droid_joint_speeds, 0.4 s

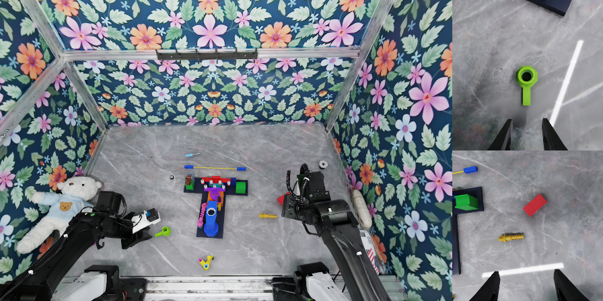R joints 9 49 50 -61 1 19, 209 -276 171, 47 5 -88, -15 -98 -14, 57. L joints -1 58 27 -45 28 64, 171 221 55, 18 -48 -86, -93 -36 0, 32. Camera -119 -67 883, 62 1 -78, 0 -100 -1

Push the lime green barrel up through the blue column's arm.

[-0.51, 0.07, 0.06, -0.06, -0.30, -0.45, 0.38, -0.01, 0.00, 0.00, 0.01, 0.00, -0.01, 0.65]
